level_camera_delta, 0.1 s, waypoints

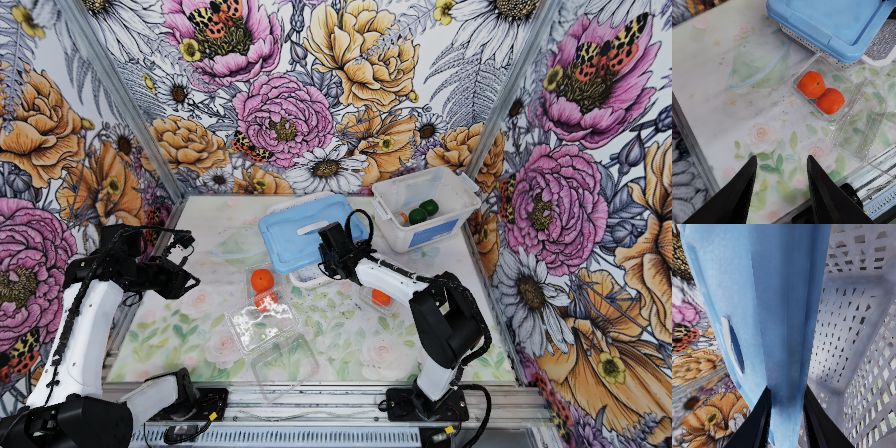R -22 748 508, -29 73 62, 30 69 -66, 30. L -373 658 371, 27 85 45, 86 0 -51, 52. Camera 867, 1 76 64, 100 -1 0

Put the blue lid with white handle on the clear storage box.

R501490499498501499470 L500501499500499500500
